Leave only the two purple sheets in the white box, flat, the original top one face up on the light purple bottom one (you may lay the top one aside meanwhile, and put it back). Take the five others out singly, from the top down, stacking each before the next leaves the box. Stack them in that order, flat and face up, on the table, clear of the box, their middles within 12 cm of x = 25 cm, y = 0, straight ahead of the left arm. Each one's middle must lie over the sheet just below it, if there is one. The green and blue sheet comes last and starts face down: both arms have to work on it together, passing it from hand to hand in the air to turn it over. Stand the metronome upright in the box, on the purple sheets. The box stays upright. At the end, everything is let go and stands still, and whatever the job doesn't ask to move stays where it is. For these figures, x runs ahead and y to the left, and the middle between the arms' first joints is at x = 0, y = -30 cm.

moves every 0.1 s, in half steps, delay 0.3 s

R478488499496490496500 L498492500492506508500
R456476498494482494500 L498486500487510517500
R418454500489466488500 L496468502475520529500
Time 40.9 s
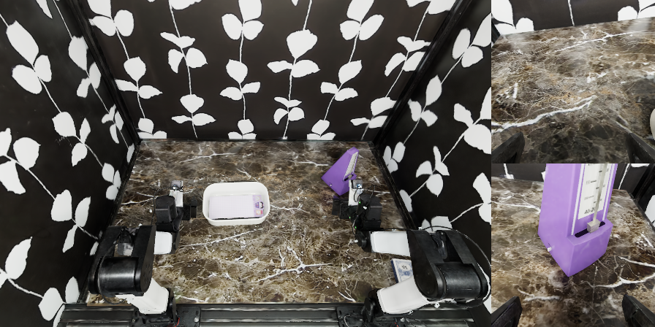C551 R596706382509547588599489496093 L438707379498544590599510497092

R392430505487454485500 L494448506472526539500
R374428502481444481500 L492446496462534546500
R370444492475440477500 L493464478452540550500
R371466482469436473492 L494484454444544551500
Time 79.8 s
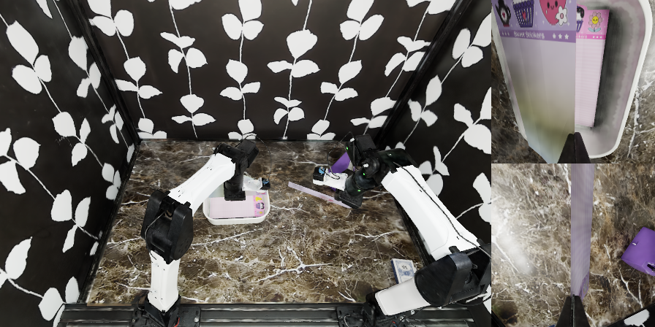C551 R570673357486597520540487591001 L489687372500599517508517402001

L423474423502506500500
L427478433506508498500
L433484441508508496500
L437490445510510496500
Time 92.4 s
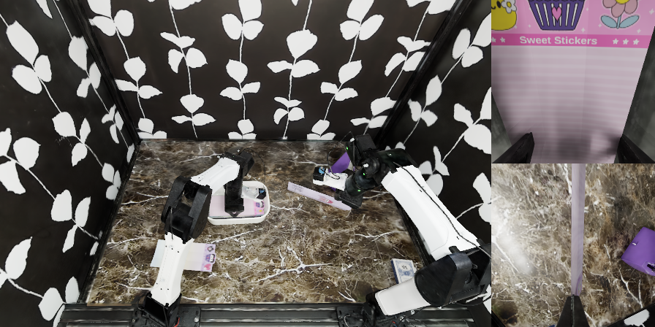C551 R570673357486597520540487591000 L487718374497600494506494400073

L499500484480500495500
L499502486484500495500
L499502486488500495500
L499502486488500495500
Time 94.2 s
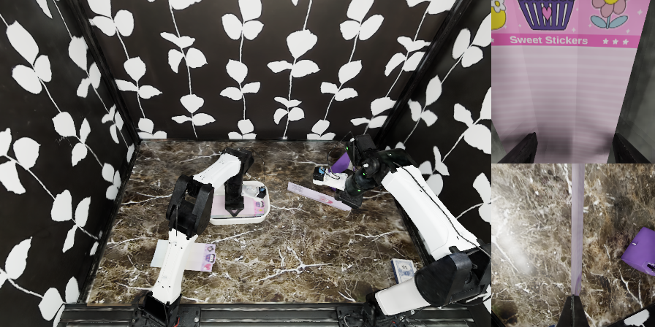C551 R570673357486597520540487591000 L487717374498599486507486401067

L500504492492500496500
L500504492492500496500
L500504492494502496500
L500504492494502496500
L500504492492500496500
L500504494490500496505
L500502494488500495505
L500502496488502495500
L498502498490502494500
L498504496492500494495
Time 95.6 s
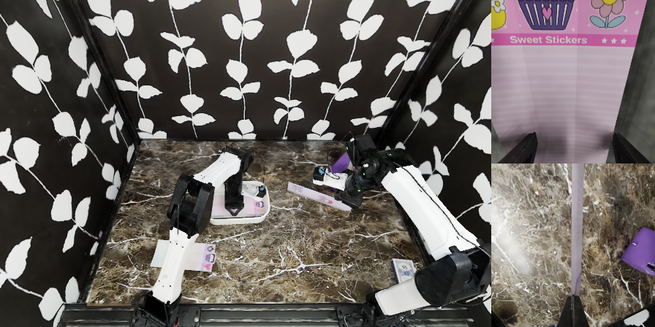C551 R570673357486597520540487591000 L487717374498599483506483402067

L499502484476500495495
L499500484476500495494
L499500484478500495500
L499502484482500495500
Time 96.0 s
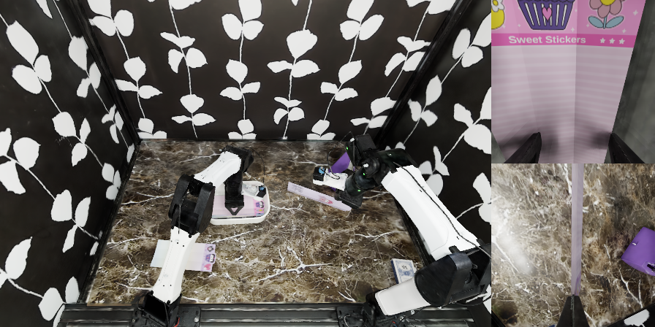C551 R570673357486597520540487591000 L487717373498598478507479403060

L499502486486500495500
L499502486488502495500
L499502486488502495500
L499504486488502497500
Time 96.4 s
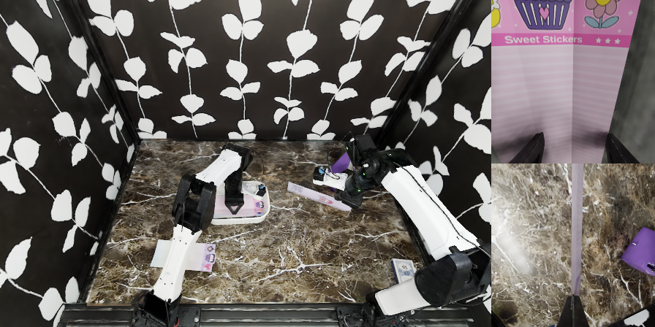C551 R570673357486597520540487591000 L487716373498596474507474404056

L499502486488502497500
L499502486490500496500
L499502486490500496500
L499504486490500496500
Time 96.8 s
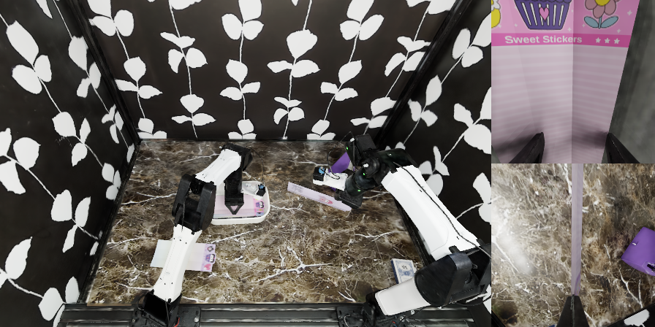C551 R570673357486597520540487591000 L487716373499596473507473404056

L500506492498500496500
L500506498506502498500
L500508498510502498505
L500508500514502499505
L498508502514500499500
L498508506516500501500
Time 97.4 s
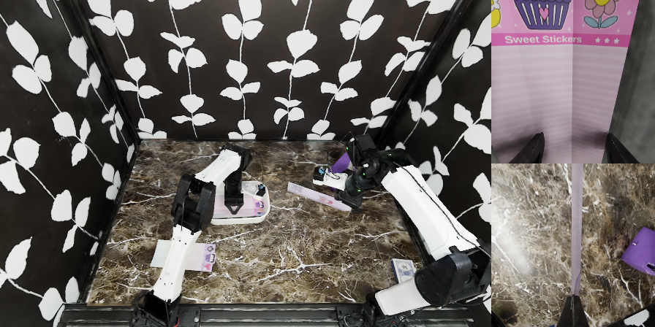C551 R570673357486597520540487591000 L487717373500597475506475403058

L498508506510500502494
L498508506506500502494
L498506504
L498504500
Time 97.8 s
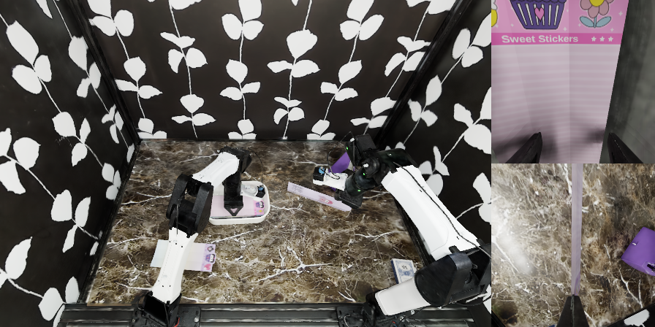C551 R570673357486597520540487591000 L487717373501598481506481402058

L498504500
L498504500
L498504500
L498504500
L498504500
L498504500
L500504496504500502506
L500506492506500502506
L500508492514498501506
L498510496520498501500
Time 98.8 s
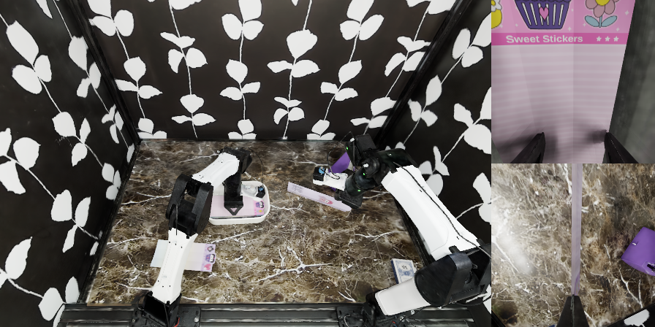C551 R570673357486597520540487591000 L487717373500598482505482402056

L498510496524498503500
L498512498526498505500
L498508500518498503493
L496506502510498504493
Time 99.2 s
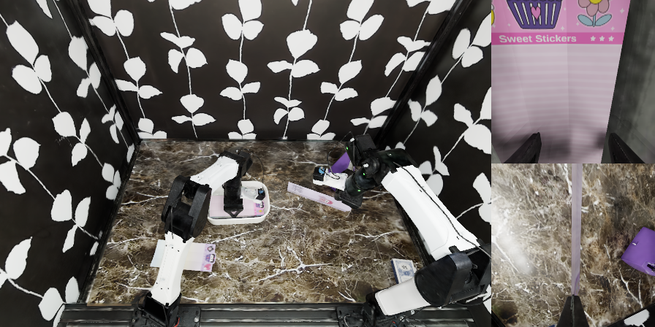C551 R570673357486597520540487591000 L487718372500600492505492400062

L498504502502498502495
L498504500
hold
hold
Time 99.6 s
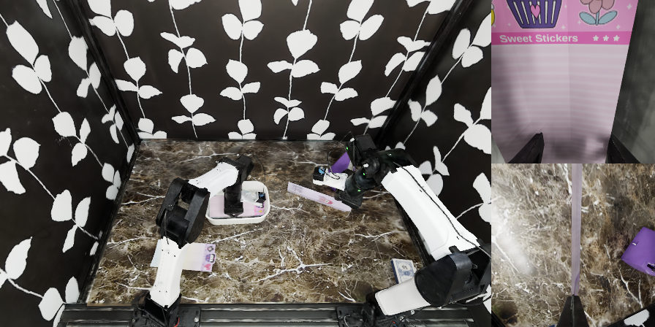C551 R570673357486597520540487591000 L487718372498600499505500400057

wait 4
L500502498494498498500
L500500498488498499500
L502500496486498499488
L502500492484498499488
L499502488486498497485
L502502490490498496490
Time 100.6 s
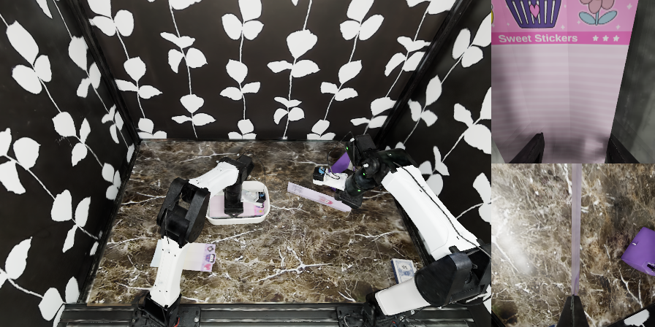C551 R570673357486597520540487591000 L487718372497600497505497400051

L502502490492498496484
L502500492494498496489
L502500492498498496484
L502498494502498496488
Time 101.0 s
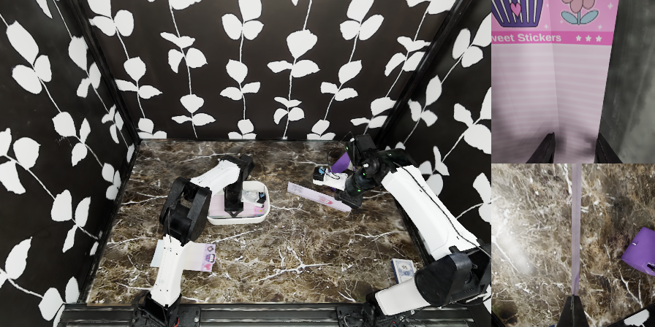C551 R570673357486597520540487591000 L487718370497600492505492400032

L502494494510498498484
L502494496514498499490
L500490500518498501485
L500488504520498501489
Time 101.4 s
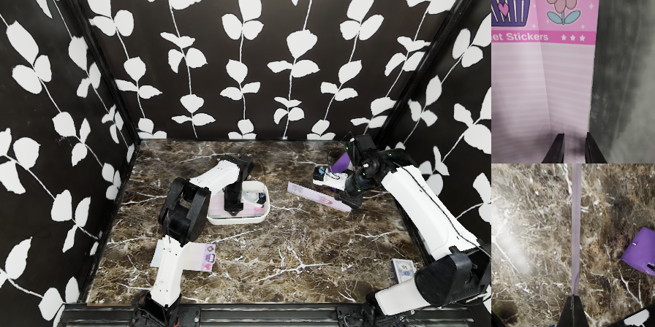C551 R570673357486597520540487591000 L487717368499600491505492400016

L500484506520498501492
L500480510518498501495
L501454512516498499495
L499428516514498499495
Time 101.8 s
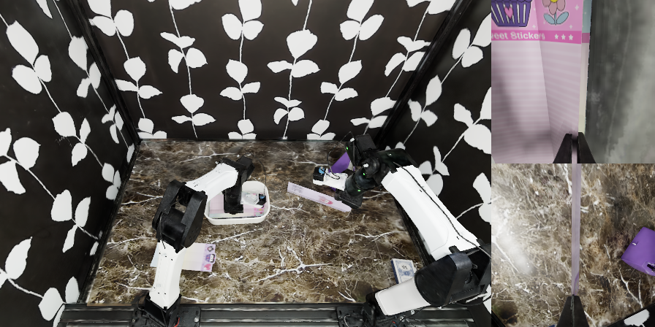C551 R570673357486597520540487591000 L487716368499600500505500400006

L499412516518498499496
L501400516524498497500
L501410512522498495500
L504418510520500493500
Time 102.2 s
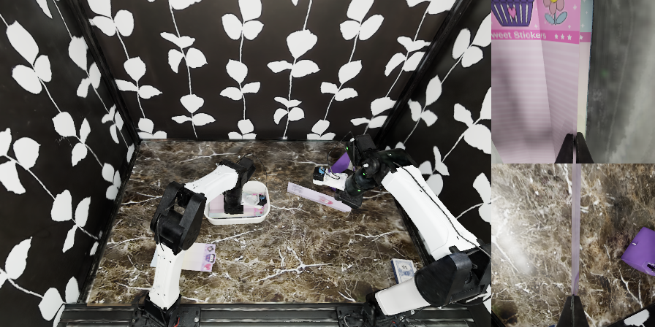C551 R570673357486597520540487591000 L487714369496600503505504400003

L504432508514500493500
L506442506512500493499
L506444506512500493499
L506444506512500493499
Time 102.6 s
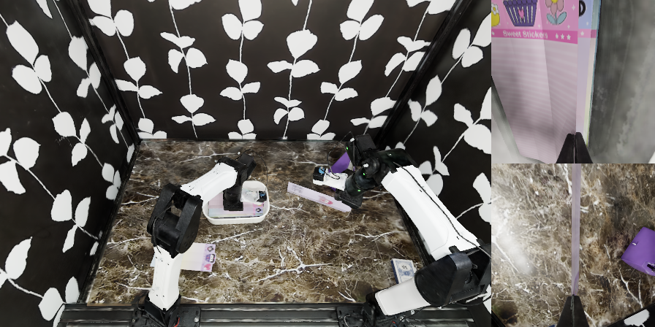C551 R570673357486597520540487591000 L486709369495600508505508400003

L506446508512498493499
L506456508510498494499
L506478504
hold
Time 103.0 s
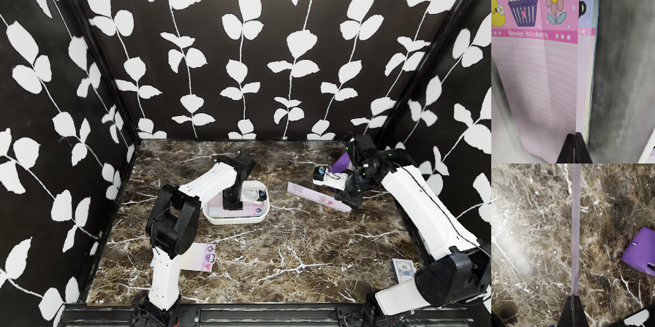C551 R570673357486597520540487591000 L486705370496599511505511401003

L502510498
L502510498
L500510500
L500508500
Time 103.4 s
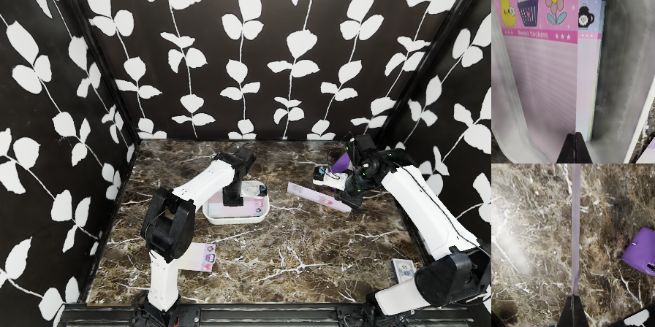C551 R570673357486597520540487591000 L487701370498599514506514401003

L500508500
L500508500
L500508500
L500508500
L500508500
L500508498
L500508498
L500508498
L500506498
L500506498
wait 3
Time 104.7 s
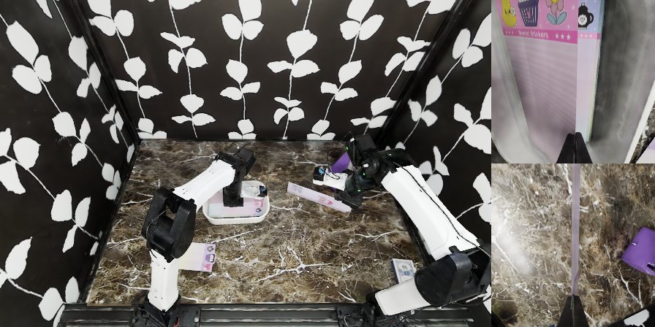C551 R570673357486597520540487591000 L487702370497599513506513401002

L500476500
L500450500
L498408502504500498499
L498376504506500498499
L479382481506502498499
L460400458
L439442431498506502499
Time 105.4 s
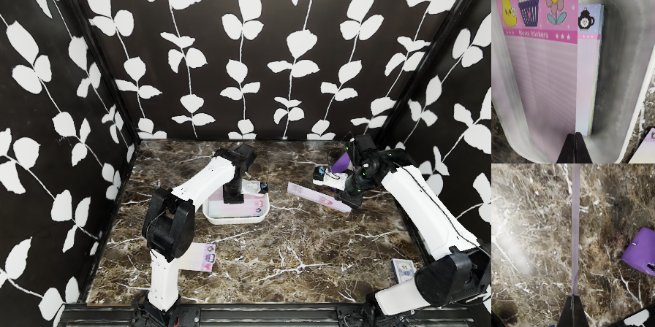C551 R570673357486597520540487591000 L488693372499599514506514401002

L430462423500508502499
L425476423502508500499
L431484431506510500499
L435486439508510498499
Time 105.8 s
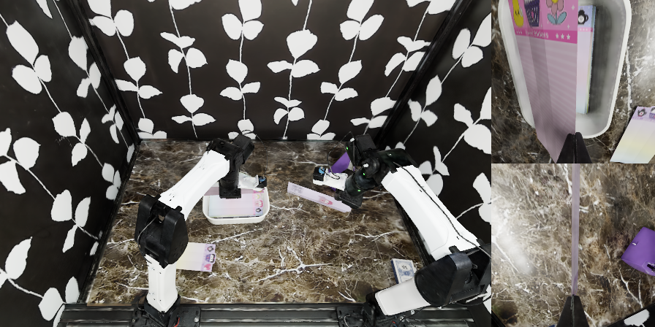C551 R570673357486597520540487591000 L482684364498599514505514401002

L439488445510510496499
L459484468510508496499
L460486466510510496499
L456490462510510498499
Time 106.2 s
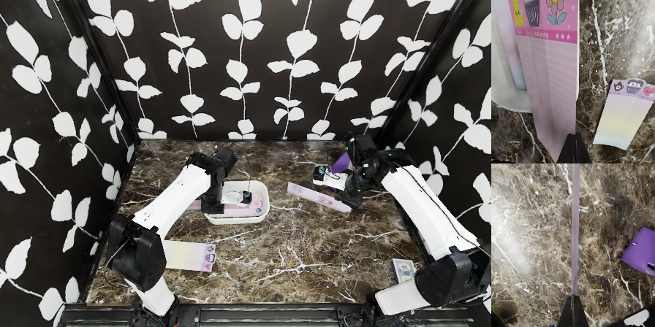C551 R570673357486597520540487591000 L470685351497599511503511401002

L443498444508510498499
L456488460510510498499
L458488460510510498499
L454494456508512498499
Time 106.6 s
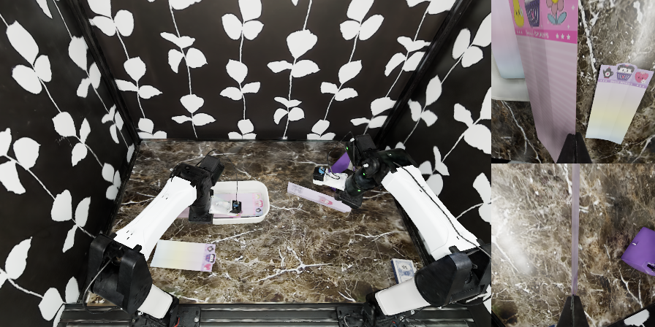C551 R570673357486597520540487591000 L462687344498599512501512401002

L441502441506510498499
L458494456506510498499
L460496454506512500499
L456504450504514500499
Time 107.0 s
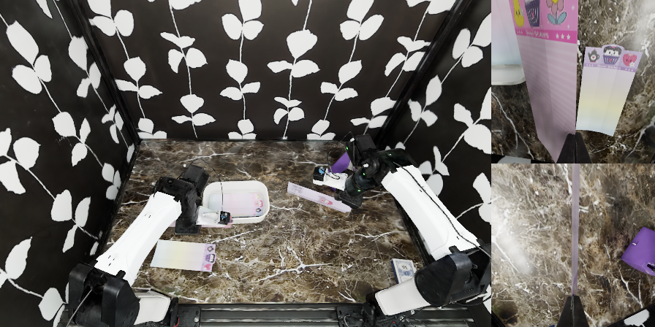C551 R570673357486597520540487591000 L454688337499599514500514401002

L445512438504512500499
L454528446506512500499
L468548455508514500499
L481552469506514500499
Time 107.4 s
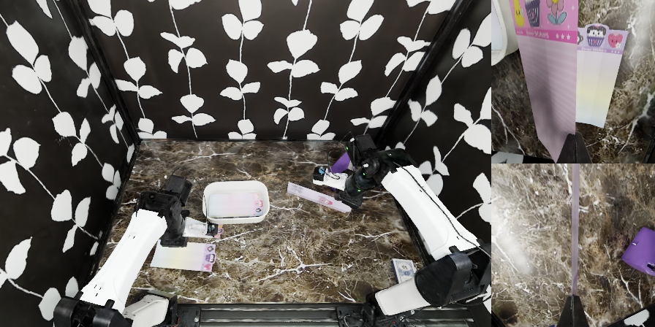C551 R570673357486597520540487591000 L446689329499599515499515401002

L490558490512512499499
L498562510518510499499
L501558514520508499499
L501554520522506499499
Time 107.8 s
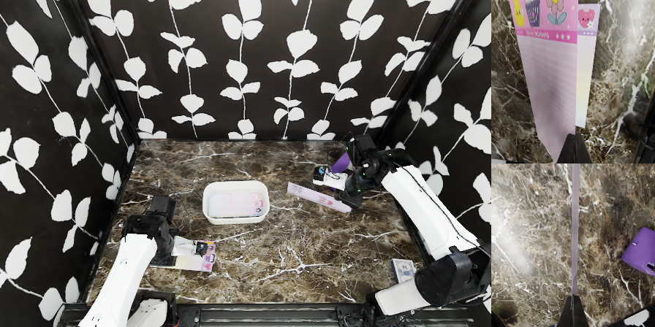C551 R570673357486597520540487591000 L442699320499599513496513401002

L501550524524504497499
L501550524524502497499
L501548524522502497499
L501522520512504499540
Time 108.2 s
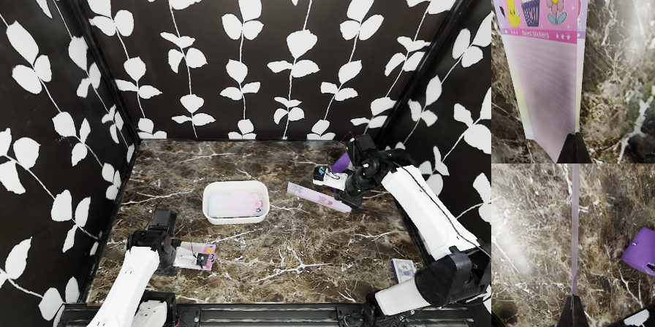C551 R570673357486597520540487591000 L442711319500599516493516402002

L501500514502504500540
L501478514494502500540
L501464516486502501525
L501442528486502501518
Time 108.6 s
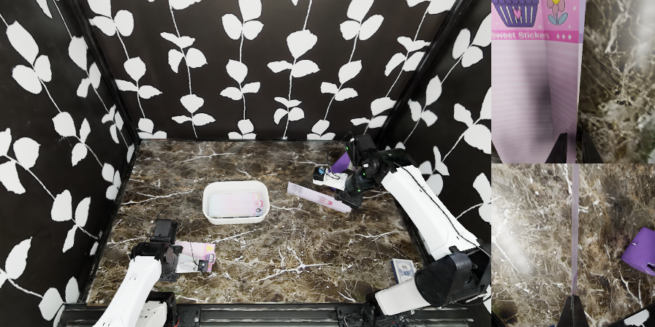C551 R570673357486597520540487591000 L442718319500598519494519402040

L501432530486502503506
L501414532486502503496
L501398532488502503495
L501422518490502502500
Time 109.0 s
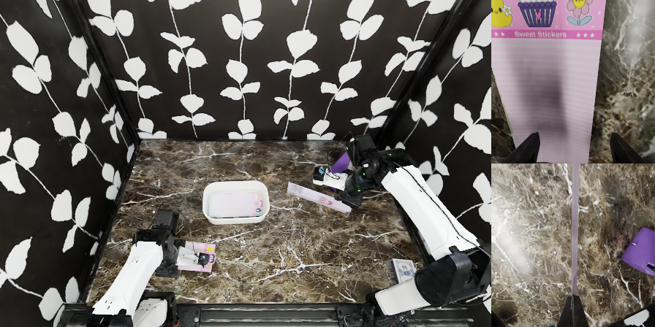C551 R570673357486597520540487591000 L442713323500600510493510401065

L500456496492500502500
L497486478490500502500
L497490480494500502500
L497490488
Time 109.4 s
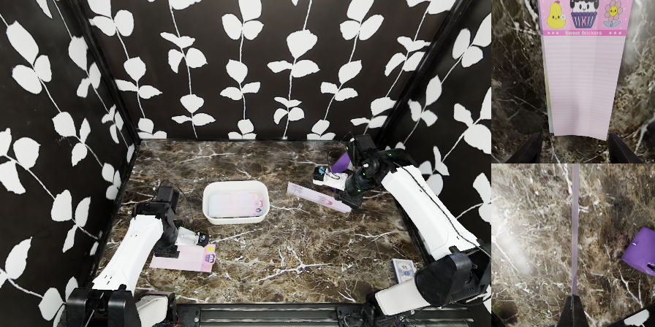C551 R570673357486597520540487591000 L442702329500600507493507401061

L498490492
L498490496
L498490500
L498490504
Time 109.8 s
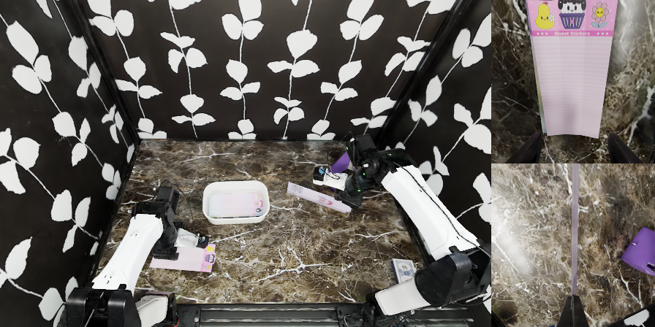C551 R570673357486597520540487591000 L442702327500600503493503400061

L498492506
L498494506
hold
hold
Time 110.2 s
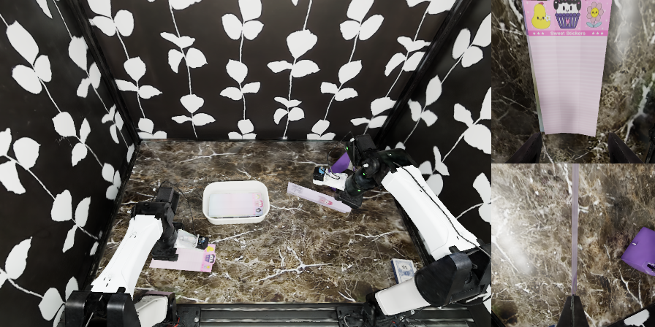C551 R570673357486597520540487591000 L442701326499600504493504400061

hold
L515488519500500500494
L532476535500500500494
L559466565498498498494
L578468583496492498500
L592480598494486498500
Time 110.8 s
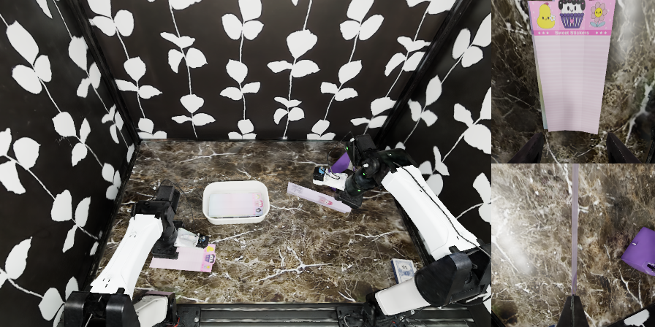C551 R570673357486597520540487591000 L444698329499600506491506401055

L599490604494482498500
L599498604494478498507
L599502606494478498507
L599502604494478498508
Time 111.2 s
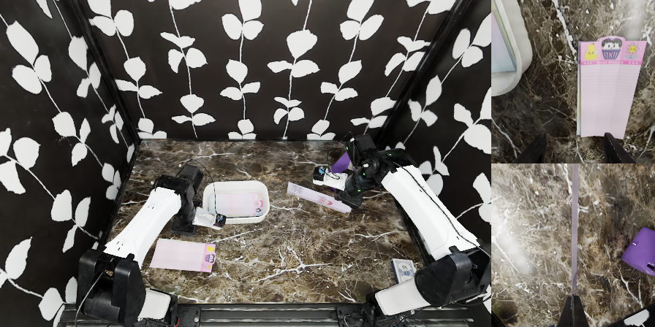C551 R570673357486597520540487591000 L459692346500600506491506401053

L601502604492478498500
L588524588488480501508
L575546571486484501506
L544590534478488505513
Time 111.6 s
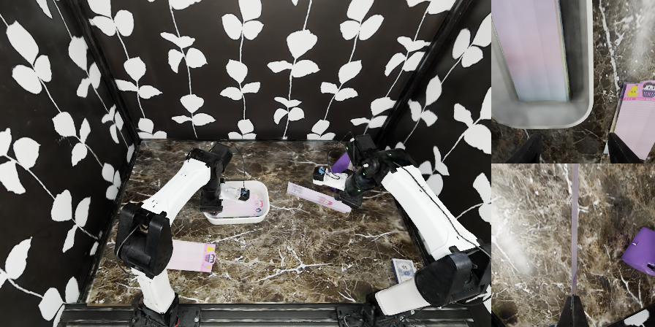C551 R570673357486597520540487591000 L477690365502600507499507400063

L521620511474492507510
L506616496476494505509
L506600496482496503505
L506570496488498499500
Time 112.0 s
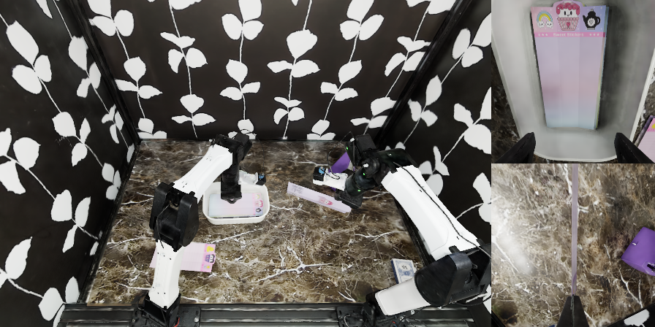C551 R570673357486597520540487591000 L486698375500600501505501400078

L506546500492498496500
L504536498494498496500
L504534496492498498500
L504534494492500498500
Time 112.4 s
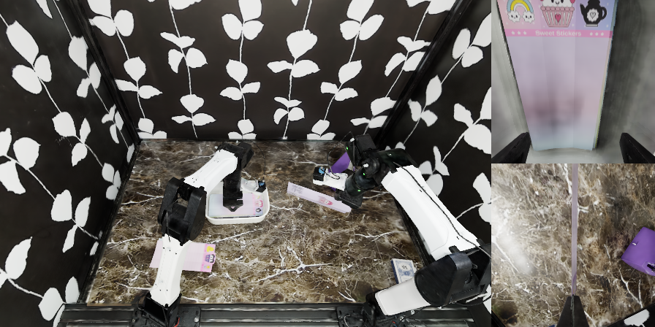C551 R570673357486597520540487591000 L487707375498600497506497400082

L502532492492500498500
L502530494492500498500
L502520494
L502510498
